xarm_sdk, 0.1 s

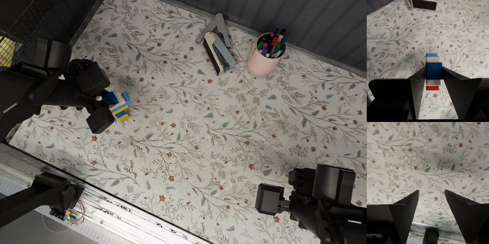R 241 -243 132, 24 6 -97, 23 -97 0, 53. L 284 280 154, 41 -29 -87, -58 -82 0, 27. Camera 152 4 743, 25 11 -96, 41 -91 0
right.set_servo_cartesian([240.7, -242.5, 132.1, 179.9, -14.3, 13.6])
right.set_gripper_position(526)
left.set_servo_cartesian([284.2, 279.7, 153.5, -179.9, -30.1, -35.5])
left.set_gripper_position(270)

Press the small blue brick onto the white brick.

right.set_servo_cartesian([240.6, -242.6, 132.1, 179.9, -14.3, 13.6])
right.set_gripper_position(527)
left.set_servo_cartesian([283.4, 281.5, 148.8, -180.1, -29.9, -35.4])
left.set_gripper_position(0)
